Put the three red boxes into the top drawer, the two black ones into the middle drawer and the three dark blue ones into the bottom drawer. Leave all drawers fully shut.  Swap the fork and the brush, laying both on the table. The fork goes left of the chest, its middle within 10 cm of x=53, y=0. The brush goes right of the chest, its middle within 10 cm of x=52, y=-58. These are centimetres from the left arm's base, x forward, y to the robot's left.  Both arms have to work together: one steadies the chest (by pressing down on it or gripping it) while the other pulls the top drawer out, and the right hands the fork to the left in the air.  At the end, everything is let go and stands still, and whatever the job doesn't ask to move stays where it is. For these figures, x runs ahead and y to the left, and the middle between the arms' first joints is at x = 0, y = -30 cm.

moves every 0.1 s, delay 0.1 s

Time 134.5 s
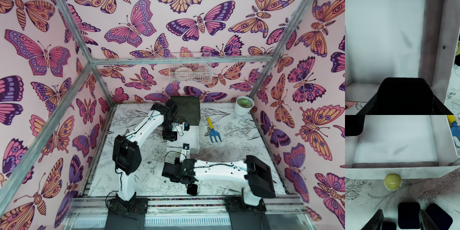C551 R514694326507574567599500490049 L499685361525597500494502400057

R525513464491508499531 L508500498
R525513459490508501518 L506498498
R521515455489509502500 L506498498
R518515457488509503500 L505499498
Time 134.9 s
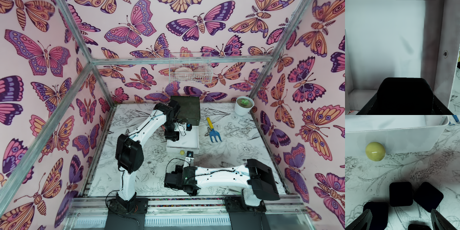C551 R518698314508580559599501485079 L500685361524597500493502400057

R514515462489509503500 L505499498
R514511474492508502500 L505500498
R514511481494506500500 L504500498
R515511485496504498500 L503500499
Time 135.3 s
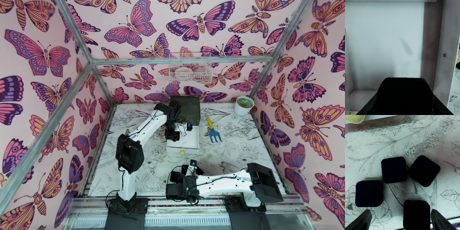C551 R519702304507586551597505478080 L501685361525597500493502400057

R514512486497502497500
R513512488497501498500
R511510491498501498500
R510509493498501498500
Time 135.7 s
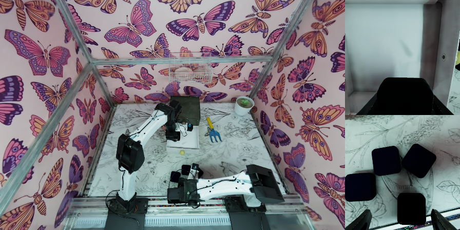C551 R521706300509588548597503476080 L501685361525597500493502400057

R508507493
R509507493
R510508494499501497500
R510507495499501497500
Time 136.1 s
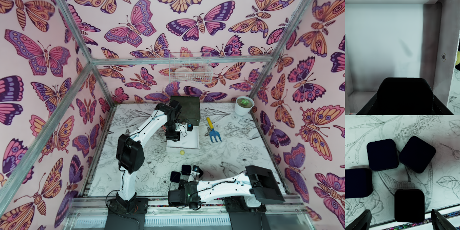C551 R521708298508588546597504476080 L501685361525597500493502400057

R509505498500501497500
R509504499500500497500
R509503500500500496500
R510503500500500496500
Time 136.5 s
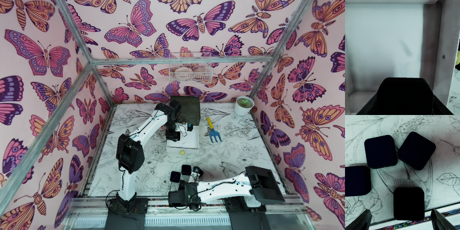C551 R521708297507589545597505475080 L501685361524597500493502400057

R509503500501500496500
R509503500501500496500
R507501501501500497500
R505500501
